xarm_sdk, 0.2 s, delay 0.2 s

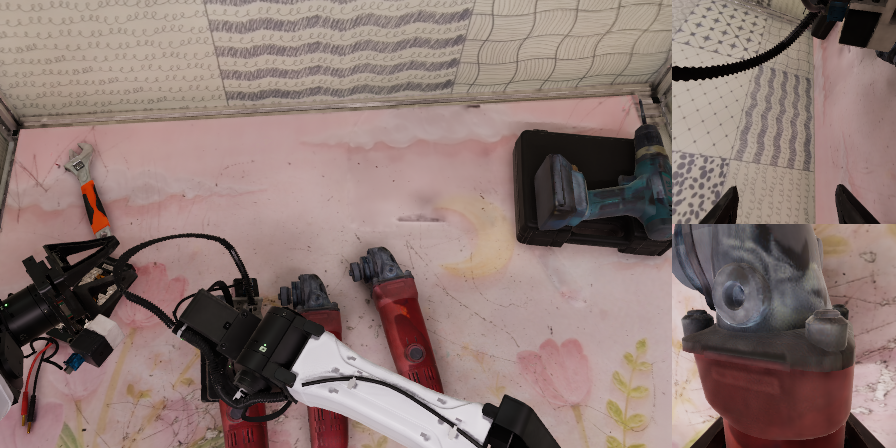R 262 186 68, 11 28 -95, 13 -95 -27, 66. L 372 329 197, 62 -78 -8, -27 -11 -96, 60. Camera 59 60 899, 46 0 -89, 0 -100 0
right.set_servo_cartesian([261.8, 186.1, 68.0, -164.2, -8.0, 5.5])
right.set_gripper_position(604)
left.set_servo_cartesian([372.3, 328.8, 196.8, -94.9, -16.2, -139.9])
left.set_gripper_position(542)

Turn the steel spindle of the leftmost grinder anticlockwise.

right.set_servo_cartesian([269.2, 183.1, 149.1, -159.6, -10.0, 5.2])
right.set_gripper_position(235)
left.set_servo_cartesian([372.4, 328.7, 197.0, -94.9, -16.2, -139.9])
